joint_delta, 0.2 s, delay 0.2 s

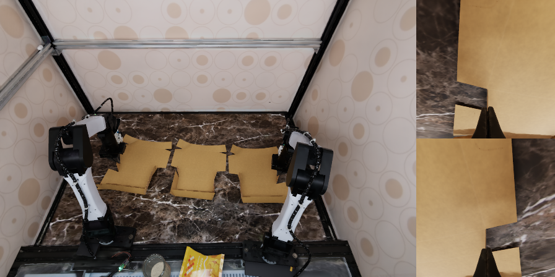R joints -10 113 78 -60 0 -3, 333 -367 37, -9 2 -100, -13 -99 0, 1. L joints 13 112 77 -61 -1 4, 318 383 39, -12 -1 -99, 16 -99 -1, 1. Camera -177 -82 887, 62 5 -78, 10 -100 1

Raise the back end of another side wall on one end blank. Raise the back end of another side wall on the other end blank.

R470485529465518513530 L514477514478491476530
